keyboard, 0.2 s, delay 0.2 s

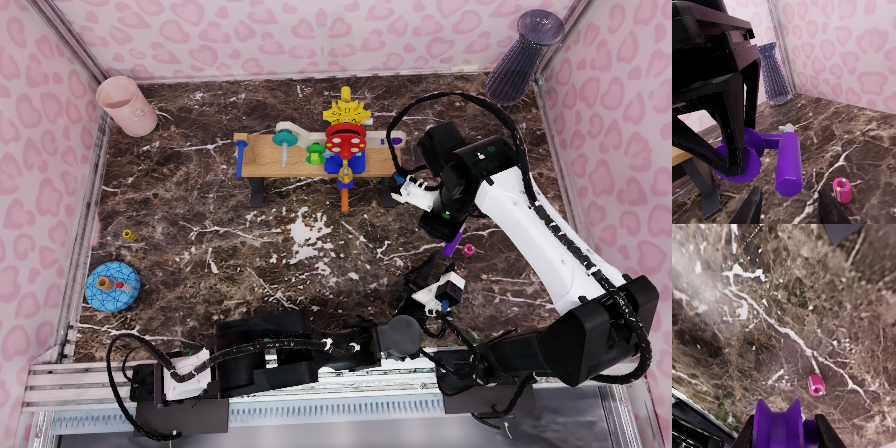R 195 725 262, 0 100 0, 55 0 84, 35. L 200 740 193, 55 0 84, 81 27 -53, 34. Camera 879, 0 94 34, 100 0 0

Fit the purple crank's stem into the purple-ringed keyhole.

R> x14 L> d3 w5
